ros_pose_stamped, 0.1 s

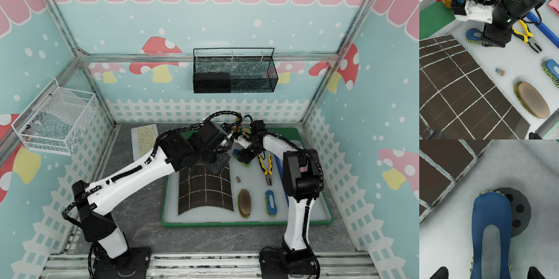R 455 -179 56, 27 28 -92, 70 -71 -1, 63. L 274 -37 299, 50 -40 -77, -63 -78 0, 64. Camera -126 -7 878, 64 0 -77, 2 -100 2
right_pose: {position: {x: 0.4547, y: -0.1791, z: 0.0557}, orientation: {x: -0.907, y: -0.372, z: -0.183, w: 0.079}}
right_gripper: {position: 0.0632}
left_pose: {position: {x: 0.2744, y: -0.0373, z: 0.2994}, orientation: {x: 0.887, y: -0.315, z: 0.320, w: 0.112}}
left_gripper: {position: 0.0645}

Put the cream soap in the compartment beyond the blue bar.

right_pose: {position: {x: 0.4615, y: -0.1750, z: 0.0431}, orientation: {x: -0.908, y: -0.365, z: -0.190, w: 0.079}}
right_gripper: {position: 0.0639}
left_pose: {position: {x: 0.2744, y: -0.0371, z: 0.2993}, orientation: {x: 0.887, y: -0.315, z: 0.319, w: 0.111}}
left_gripper: {position: 0.0644}
